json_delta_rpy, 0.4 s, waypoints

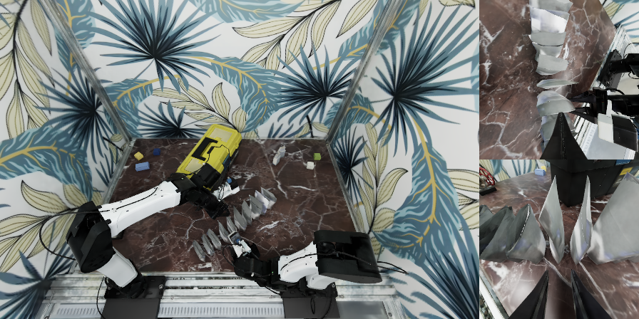R 132 -44 45, 67 52 -53, 62 -78 2, 32. L 217 -16 151, -5 -56 -83, -76 -51 40, 0. Camera -118 -58 894, 62 -1 -78, -1 -100 0

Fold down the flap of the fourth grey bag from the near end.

{"right": {"position": {"x": 1.3, "y": 4.2, "z": 3.3}, "rotation": {"roll": 0.9, "pitch": 0.0, "yaw": 0.9}, "grip": 0.36}, "left": {"position": {"x": -5.9, "y": 0.7, "z": -5.2}, "rotation": {"roll": 0.4, "pitch": 0.9, "yaw": -0.5}}}
